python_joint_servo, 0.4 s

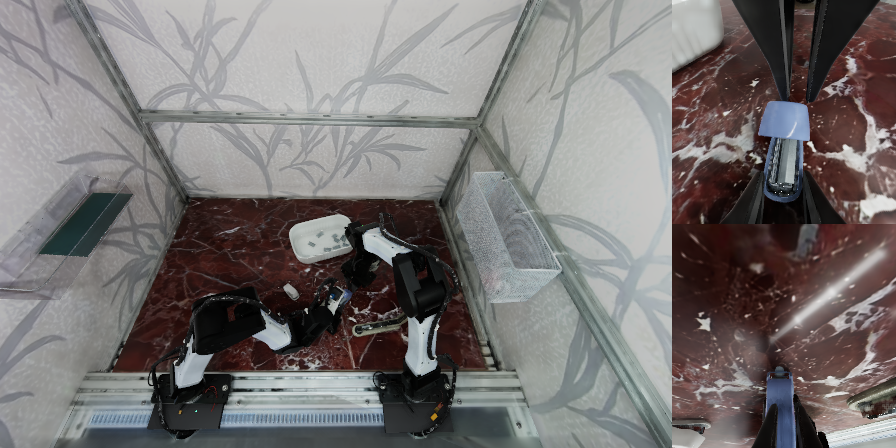R joints 22 113 79 -65 -15 66, 286 -143 49, -23 18 -96, -71 -71 3, 11. L joints -67 120 45 44 -27 -15, 243 -95 12, 70 -53 -48, -61 -79 -1, 28. Camera -130 -64 901, 63 -2 -78, -1 -100 3
right.servo_j([0.376, 1.978, 1.382, -1.126, -0.254, 1.146])
right.gripper.move(0.011)
left.servo_j([-1.174, 2.100, 0.779, 0.763, -0.475, -0.254])
left.gripper.move(0.028)

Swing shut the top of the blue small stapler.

right.servo_j([0.426, 1.950, 1.365, -1.143, -0.359, 1.188])
right.gripper.move(0.010)
left.servo_j([-1.180, 2.107, 0.771, 0.754, -0.460, -0.256])
left.gripper.move(0.023)
